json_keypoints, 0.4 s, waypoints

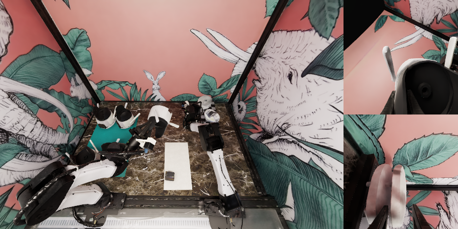R 648 -223 82, 84 -54 -2, 2 -2 100, 35. L 293 86 292, 72 -59 37, -1 -54 -84, 17. Camera -56 -34 795, 64 3 -77, 6 -100 1
{"right": {"points": [547.1, -157.6, 84.7, 647.3, -222.3, 54.5, 648.3, -223.2, 109.4]}, "left": {"points": [205.8, 156.0, 247.7, 292.4, 75.9, 276.4, 292.7, 95.6, 307.2]}}

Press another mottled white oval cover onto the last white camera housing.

{"right": {"points": [549.3, -170.2, 84.8, 648.0, -237.4, 54.8, 648.9, -238.3, 109.1]}, "left": {"points": [205.7, 156.0, 248.0, 292.4, 80.4, 283.5, 292.5, 91.3, 300.5]}}
